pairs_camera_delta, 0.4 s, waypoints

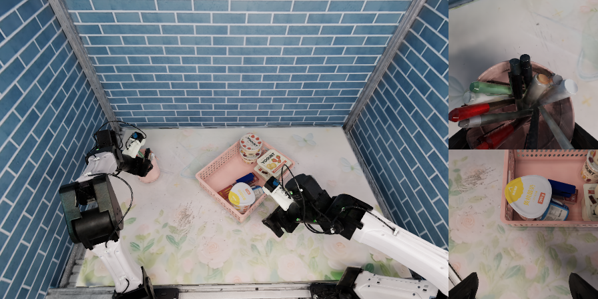R 158 192 744, -42 21 88, 69 -55 47, 92. L -332 56 950, 21 10 97, 93 29 -23, 89. Camera 874, 1 -64 -77

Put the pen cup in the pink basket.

R: position x=+0 y=+0 z=+0 grip=+1 | L: position x=+9 y=-17 z=-20 rotation rx=-0.1 ry=+0.8 rz=+0.0 grip=-18
